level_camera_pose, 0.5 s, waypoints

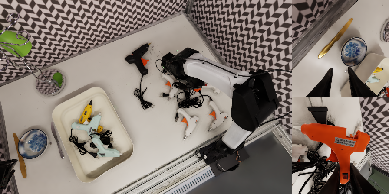R 236 669 277, 57 81 9, 82 -57 -4, 23. L -500 644 -65, -5 93 36, 30 -33 90, 35. Camera 750, 0 95 31, 100 0 0
R559667319557581509582443496023 L375661234495593536530467590035

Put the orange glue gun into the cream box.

R562650319568565534573442464000 L375661234495593536530467590036
